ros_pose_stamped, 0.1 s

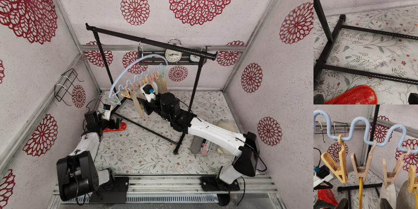R 323 121 392, 68 73 -8, 74 -66 14, 38. L 360 322 155, 80 -33 -50, -34 -94 7, 93. Camera -121 49 865, 64 0 -77, -1 -100 0
right_pose: {position: {x: 0.3228, y: 0.1208, z: 0.3919}, orientation: {x: -0.652, y: -0.342, z: -0.638, w: 0.227}}
right_gripper: {position: 0.0377}
left_pose: {position: {x: 0.3599, y: 0.3216, z: 0.1553}, orientation: {x: 0.856, y: -0.131, z: 0.486, w: 0.116}}
left_gripper: {position: 0.0935}

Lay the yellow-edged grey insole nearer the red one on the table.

right_gripper: {position: 0.0373}
left_pose: {position: {x: 0.3576, y: 0.2619, z: 0.2225}, orientation: {x: 0.750, y: -0.203, z: 0.597, w: 0.200}}
left_gripper: {position: 0.0940}
